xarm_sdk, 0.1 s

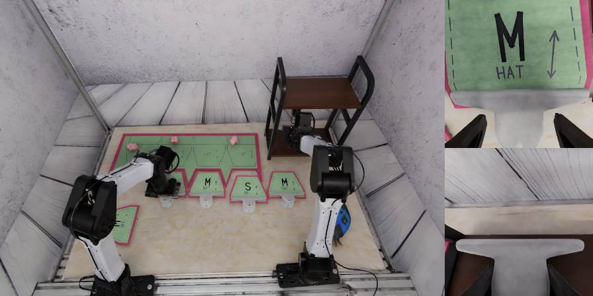R 568 -375 83, 76 -7 -64, -10 -100 0, 49. L 316 183 33, 3 1 -100, -15 -99 -1, 72. Camera -135 -36 892, 62 -2 -79, -7 -100 -3
right.set_servo_cartesian([567.8, -374.7, 83.0, -179.9, -50.2, -5.6])
right.set_gripper_position(483)
left.set_servo_cartesian([316.4, 183.0, 32.6, -179.3, -1.6, -8.5])
left.set_gripper_position(707)

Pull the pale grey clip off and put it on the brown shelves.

right.set_servo_cartesian([577.5, -369.0, 69.7, -179.6, -46.7, -6.9])
right.set_gripper_position(343)
left.set_servo_cartesian([308.1, 186.2, 22.9, -180.0, 0.3, -8.0])
left.set_gripper_position(710)
